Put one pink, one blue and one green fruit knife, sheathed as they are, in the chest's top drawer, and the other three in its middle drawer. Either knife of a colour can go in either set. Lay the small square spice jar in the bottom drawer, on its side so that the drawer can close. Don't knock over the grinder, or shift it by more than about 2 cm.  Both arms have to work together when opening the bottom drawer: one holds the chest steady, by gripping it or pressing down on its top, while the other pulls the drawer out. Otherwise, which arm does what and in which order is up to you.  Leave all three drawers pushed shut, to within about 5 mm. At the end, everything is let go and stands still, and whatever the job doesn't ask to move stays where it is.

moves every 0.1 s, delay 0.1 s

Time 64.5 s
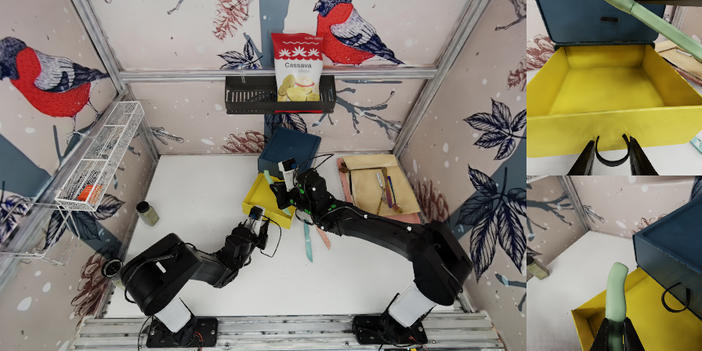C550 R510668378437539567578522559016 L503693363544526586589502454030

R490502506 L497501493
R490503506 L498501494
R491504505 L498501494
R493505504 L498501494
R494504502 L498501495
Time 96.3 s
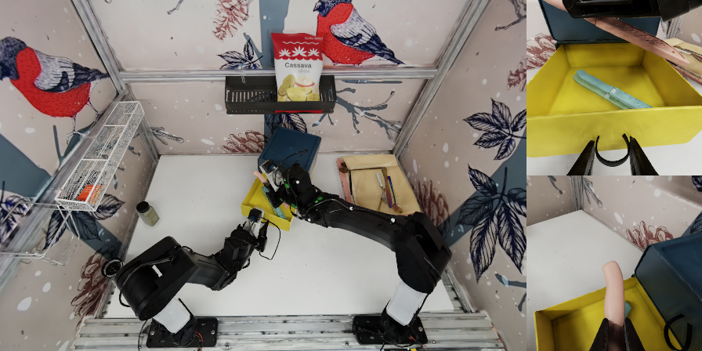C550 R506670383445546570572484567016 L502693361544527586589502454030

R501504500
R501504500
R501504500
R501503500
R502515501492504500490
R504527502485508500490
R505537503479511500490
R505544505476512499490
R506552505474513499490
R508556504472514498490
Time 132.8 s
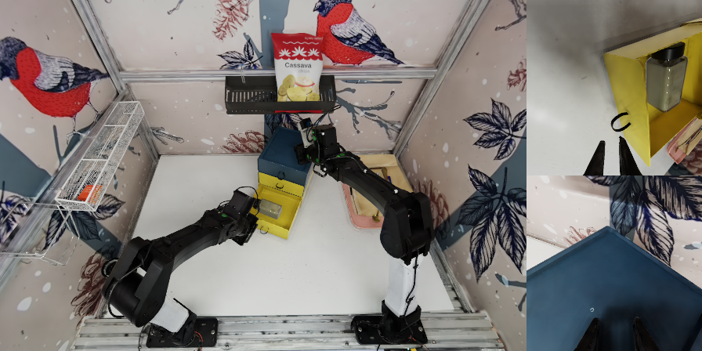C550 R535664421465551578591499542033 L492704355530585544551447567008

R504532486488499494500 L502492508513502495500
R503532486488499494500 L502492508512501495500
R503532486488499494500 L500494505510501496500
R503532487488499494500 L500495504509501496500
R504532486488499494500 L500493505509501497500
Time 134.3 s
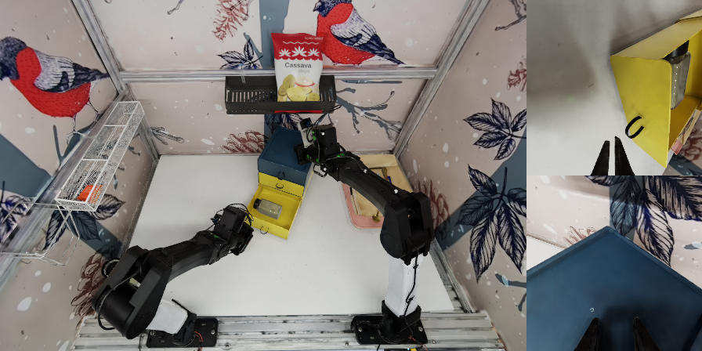C550 R535664421465551578591499542033 L491709353537576554550435557004

R504532486488499494500 L500494504
R504532486488499494500 L499498502
R503532487488499494500
R503532486488499494500
R504532486488499494500
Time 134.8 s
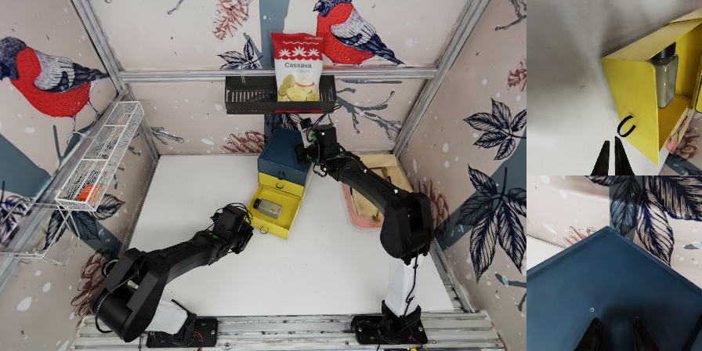C550 R535664421465551578591499542033 L491708354537574556550433555004

R503532486488499494500
R504532486488499494500
R503532487488499494500
R504532486488499494500 L505508511
R504532486488499494500 L510517523
R503532486488499494500 L510516522
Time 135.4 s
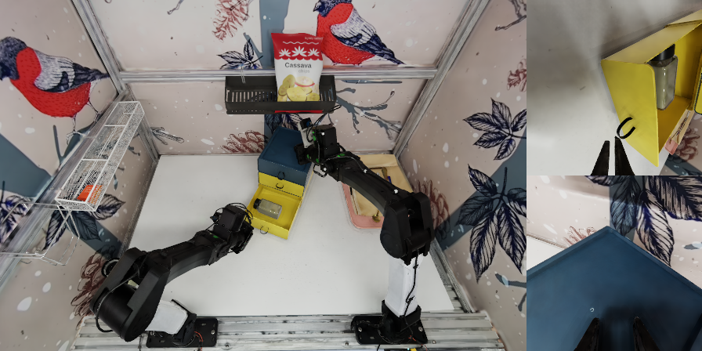C550 R535664421465551578591499542033 L491709355537574556550433555004

R504532487488499494500 L510509524
R504532487488499494500 L511499525503501498500
R503532486488499494500 L513496528503501498500
R503532486488499494500 L512500525
R504532486488499494500 L514502529
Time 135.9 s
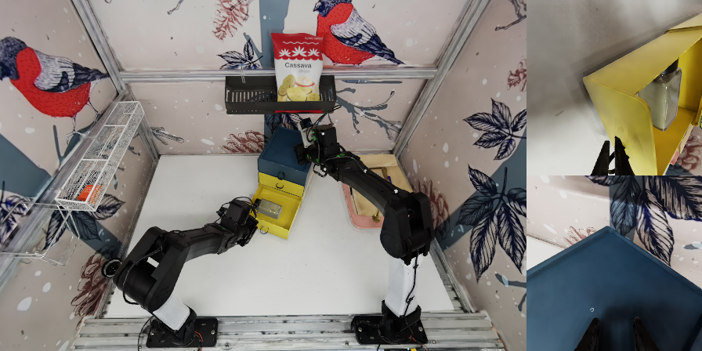C550 R535664421465551578591499542033 L494712364536574557550433555004

R503532487488499494500 L516502536
R503532487488499494500 L515501533
R503532486488499494500 L515502534
R504532486488499494500 L515503534
R503532487488499494500 L514504529
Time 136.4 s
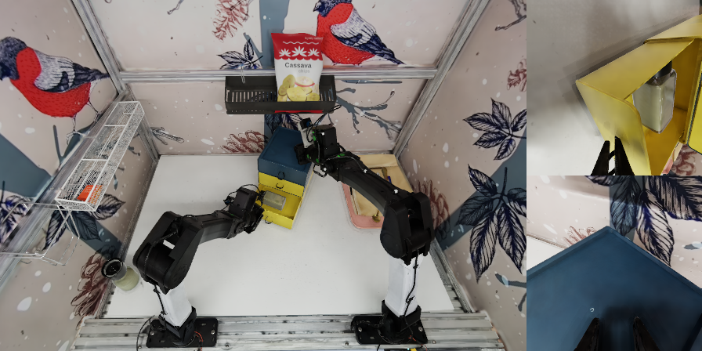C550 R535664421465551578591499542033 L499712376536573558549432554004

R503532487488499494500 L514505531
R504532486488499494500 L515505532497502500500
R504532486488499494500 L513506529497502500500
R503532486488499494500 L514507531
R503532486488499494500 L514508531497501500500
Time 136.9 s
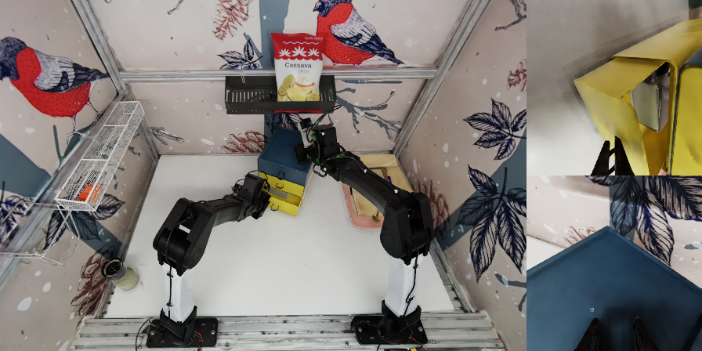C550 R535664421465551578591499542033 L504711390537572558549432554003

R503532487488499494500 L512509527497501500500
R503532486488499494500 L510509522497501500500
R504532486488499494500 L508510517497502500500
R503532486488499494500 L507510514497502500500
R503532486488499494500 L506510511497502500500
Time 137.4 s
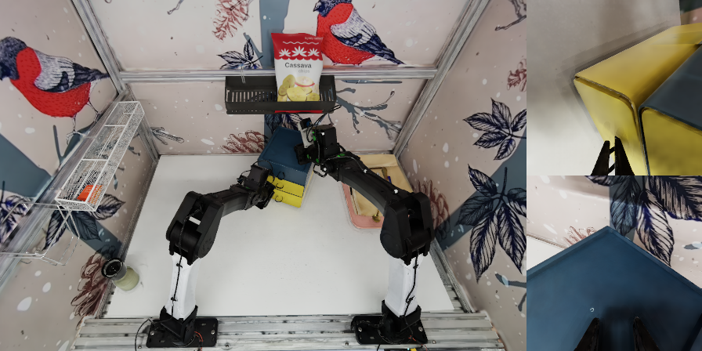C550 R535664421465551578591499542033 L508711400536573558549432554003

R503532486488499494500 L504508508
R503532486488499494500 L504506508
R503532487488499494500 L503505508
R503532487488499494500 L504505508
R503532487488499494500 L504504508
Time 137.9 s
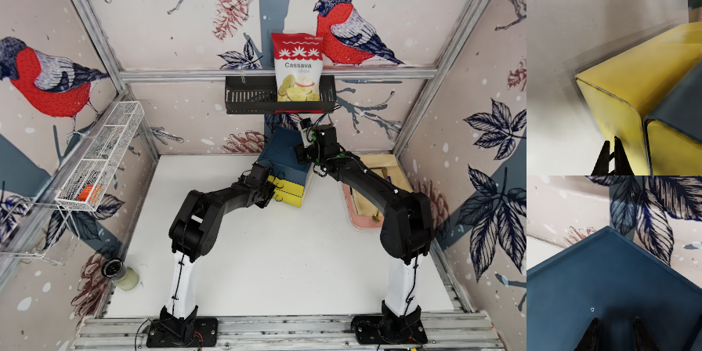C550 R535664421465551578591499542033 L509712400536575556550434556003

R503532486488499494500 L503505508
R503517487488499494500 L499502499
R503502486488499494500 L495499490502500498500
R503492487489499494500 L492498483502500498500
R504484485492499495500 L488492475
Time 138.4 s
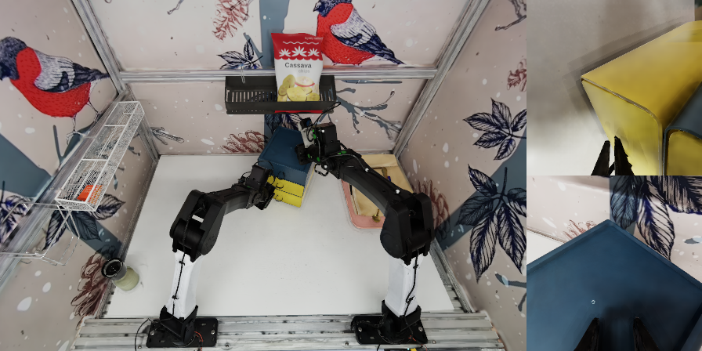C550 R536664419466557575591499542033 L508715399536575555550435557003

R504475485497499498500 L489483477503500498500
R504468486 L491479479503500498500
R504462486503499500500 L493483482503500498500
R504460485505499501500 L494490482
R504459486507499502500 L494496482
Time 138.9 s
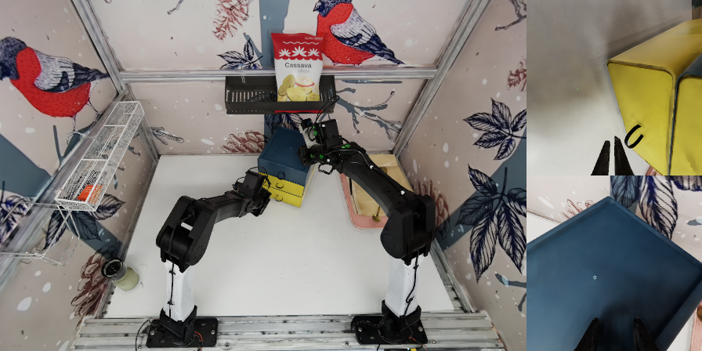C550 R538664413469567567590498543033 L504711391537574557550433555003

R503457489509500503500 L494497484
R502457491510500504500 L495496486
R501457494510500504500 L496495487
R499458497511500504500 L497495489
R499457498512500504500 L497496489
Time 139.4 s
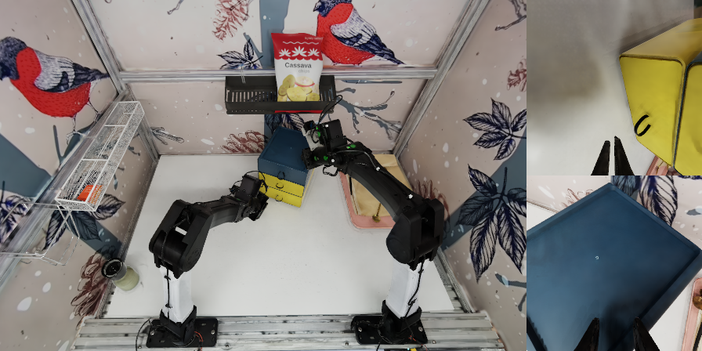C550 R541663408471570565590498543033 L502711386537574557550433555003

R500456497512500505500 L497497488
R499455498513500505500 L497498488
R498455500513500505500 L498498491499500500540
R497456503513500505500 L500497493499500500540
R496458504513500505500 L500498494500500500540
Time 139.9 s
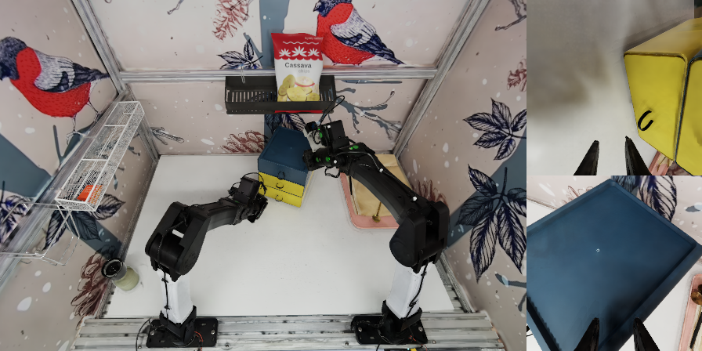C550 R542662406471571564590498543033 L501711384537574557550433555032

R496458505513500505500 L500498494499500500527
R496458505513500505500 L500498494499500500518
R496460505512500505500 L500498494
R496468506510500504500 L499500495
R497479507507500503500 L498503495
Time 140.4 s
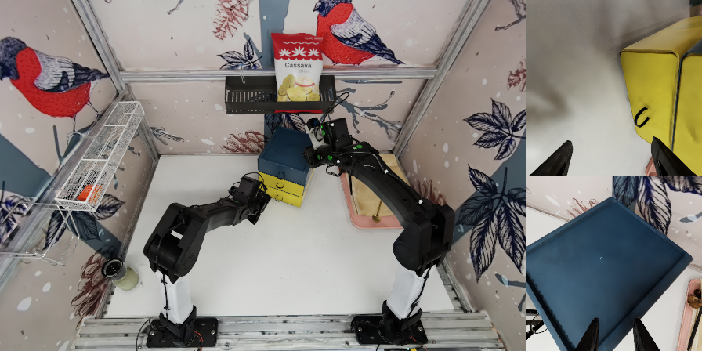C550 R541656405469566568590498543033 L502709384538573557550432554070

R498489506504500501500 L498504497
R499496504502500500537 L498504498
R500500502501500500537 L499502499
R500502501500500500520
R500503501
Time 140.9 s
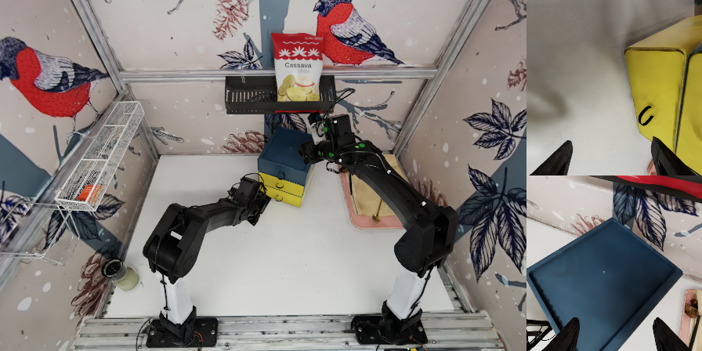C550 R541651407467561572590498543069 L501710383537574556550433555070

R500504500
R500504500
R500504500
R500504500
R500504500
R500504500
R500504500
R500504500
R500504500
R500504500
R500504500
R500503500
R500504500
R500503500
R500503500
R500503500
R500503500
R500503500
R500503500
R500503500
R500503500
R500502500
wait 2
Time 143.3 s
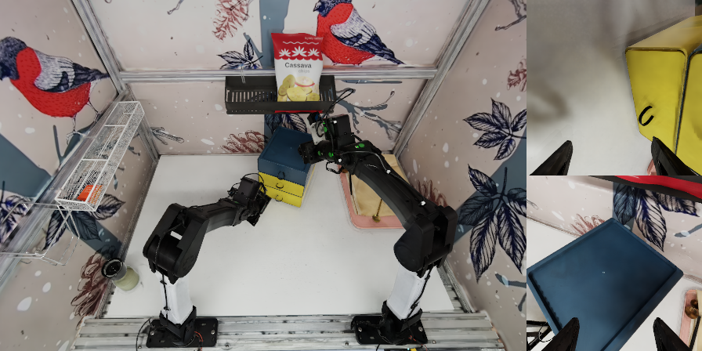C550 R540651407467562572590498544069 L501710383537574556550433555070

hold
hold
hold
hold
hold
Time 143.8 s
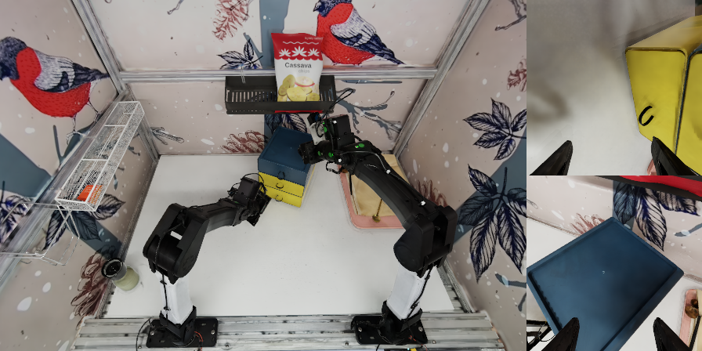C550 R541652407467562571590498544069 L501710383537574556550433555070

hold
hold
hold
hold
hold
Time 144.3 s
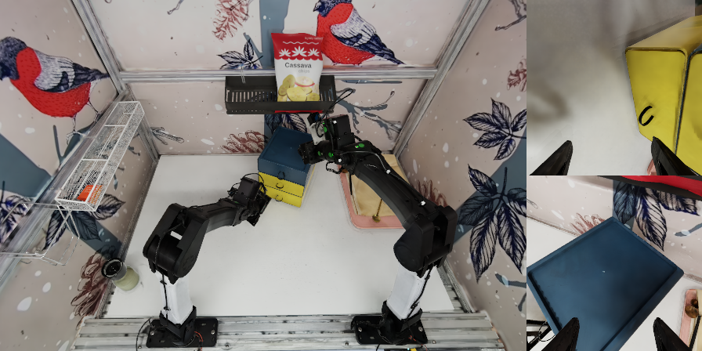C550 R541652407467562571590498544069 L501710383537574556550433555070

done
